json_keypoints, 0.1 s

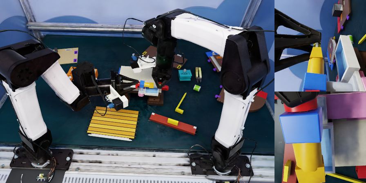R 246 -99 145, -5 5 -100, 99 -15 -6, 25. L 243 -5 139, 19 -98 -3, -10 1 -99, 17. Camera -296 -34 686, 67 3 -74, 4 -100 0
{"right": {"points": [252.3, -104.6, 264.9, 224.1, -95.4, 146.5, 268.7, -102.0, 144.0]}, "left": {"points": [219.5, 112.8, 142.7, 240.8, -4.6, 120.5, 244.6, -5.1, 157.0]}}

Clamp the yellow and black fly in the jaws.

{"right": {"points": [258.3, -99.3, 263.8, 225.5, -92.8, 146.6, 267.6, -99.1, 142.2]}, "left": {"points": [219.5, 112.8, 142.7, 241.7, -4.7, 128.8, 243.7, -5.0, 148.7]}}
